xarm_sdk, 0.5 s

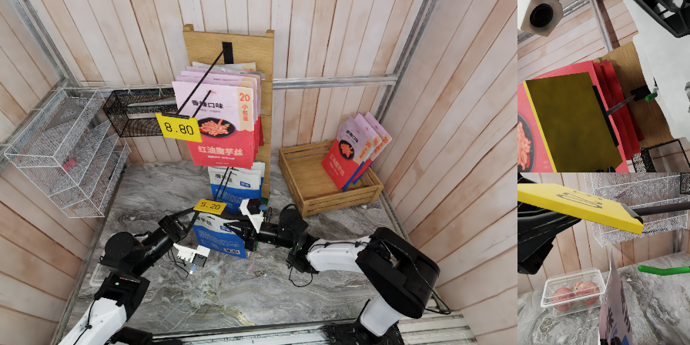R 272 56 230, 32 95 2, 94 -31 -13, 3. L 276 134 300, 68 -73 8, 38 25 -89, 2. Camera -94 -9 858, 66 -4 -75, -8 -100 -1
right.set_servo_cartesian([272.3, 55.6, 229.6, -80.4, -82.2, -28.2])
right.set_gripper_position(28)
left.set_servo_cartesian([275.5, 134.0, 299.6, -84.7, 26.7, -134.7])
left.set_gripper_position(20)

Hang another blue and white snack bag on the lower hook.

right.set_servo_cartesian([274.8, 57.4, 249.3, -52.6, -82.2, -55.7])
right.set_gripper_position(0)
left.set_servo_cartesian([275.5, 134.0, 299.7, -84.6, 26.7, -134.6])
left.set_gripper_position(18)
